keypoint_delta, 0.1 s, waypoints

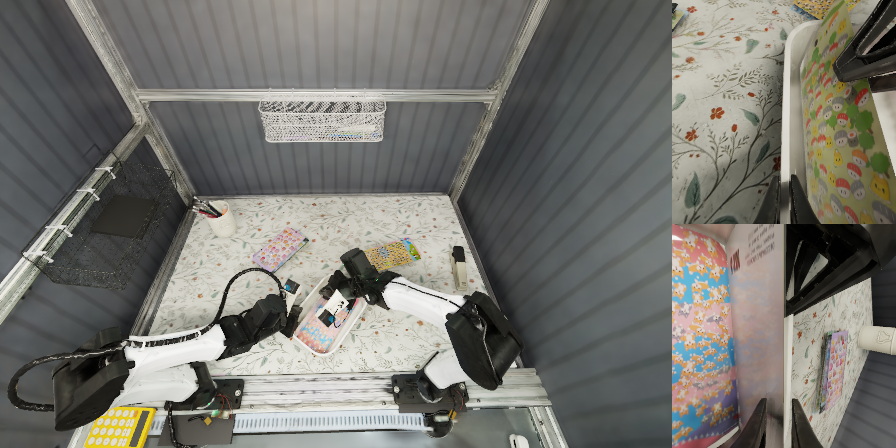R -36 777 367, -70 69 18, -59 -70 39, 18. L -116 812 331, 48 66 58, 82 -11 -56, 6. Camera 876, 0 77 64, 100 0 0

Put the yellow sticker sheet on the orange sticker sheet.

R505514496503502495507511492 L495499506487499513497498504
